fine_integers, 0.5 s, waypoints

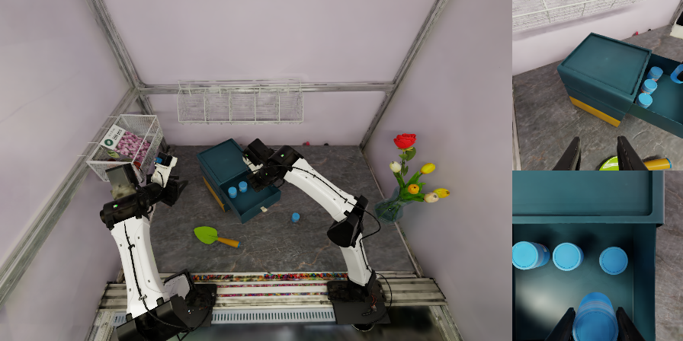R 336 50 238, 35 23 -91, 56 -83 0, 32. L 281 306 331, 75 -42 -51, -48 -88 1, 34. Camera -126 70 891, 62 -2 -78, -2 -100 1
33553,5037,23780,-28220,-8700,-6261,3231,28094,30608,33054,24476,-6224,14003,3364

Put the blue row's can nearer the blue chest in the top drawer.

33999,5568,20639,-28015,-8634,-6569,2616,28095,30593,33050,24472,-6226,13998,3410
